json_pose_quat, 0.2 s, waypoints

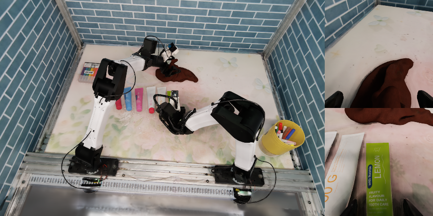R 306 -21 18, 80 5 -60, 7 -100 1, 57. L 542 -23 80, 30 -85 -43, -94 -34 2, 93. Camera -180 18 830, 51 2 -86, 6 -100 2
{"right": {"position": [0.306, -0.021, 0.018], "rotation": [0.012, -0.893, -0.033, -0.449], "gripper": 0.057}, "left": {"position": [0.542, -0.023, 0.080], "rotation": [0.311, 0.696, -0.483, 0.432], "gripper": 0.093}}

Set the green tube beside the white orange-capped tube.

{"right": {"position": [0.306, -0.022, 0.018], "rotation": [0.007, -0.894, -0.034, -0.446], "gripper": 0.058}, "left": {"position": [0.541, -0.023, 0.078], "rotation": [0.313, 0.698, -0.482, 0.427]}}
